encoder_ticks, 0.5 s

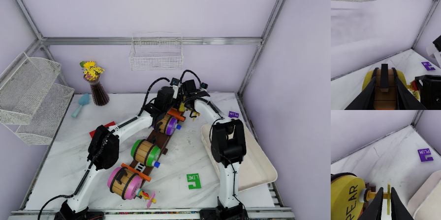R joints 16 119 102 -43 27 39, 515 -241 140, 55 -31 -78, -52 -86 -2, 14. L joints -41 139 123 -4 -13 -4, 545 -127 204, 83 -44 -33, -47 -88 0, 40. Camera -126 -55 884, 64 -1 -77, -2 -100 0
2225,3399,3212,1562,2352,2495,14,1581,3629,3444,2007,1904,1999,40

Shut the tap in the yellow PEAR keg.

2218,3422,3210,1572,2354,2492,13,1583,3628,3457,1990,1904,1999,40
